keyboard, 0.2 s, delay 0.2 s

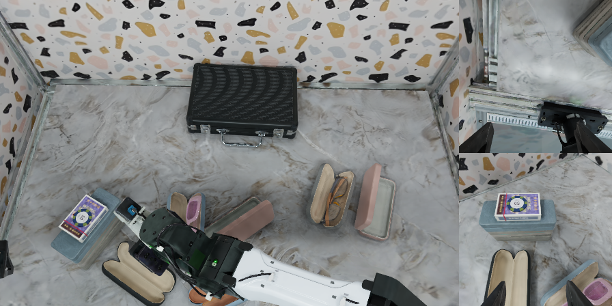R -171 747 251, -66 61 44, 55 -1 84, 54. L -452 747 174, 1 100 0, 98 0 18, 78. Camera 933, 0 87 50, 100 0 0

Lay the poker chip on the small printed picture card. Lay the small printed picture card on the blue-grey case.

-
